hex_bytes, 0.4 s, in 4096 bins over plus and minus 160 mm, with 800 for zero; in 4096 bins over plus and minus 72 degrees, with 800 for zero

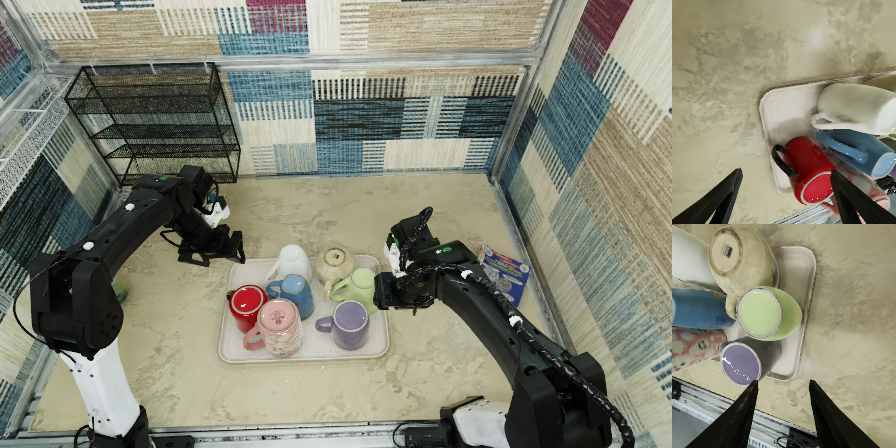R 99 738 403, -27 93 24, 96 24 16, 54. L -265 745 509, 26 96 3, 96 -26 -10, 90. Camera 870, -1 77 63, 100 2 0

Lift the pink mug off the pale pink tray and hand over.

A7D7E54AC7F8A155A9683547BE97107E3886BBF008
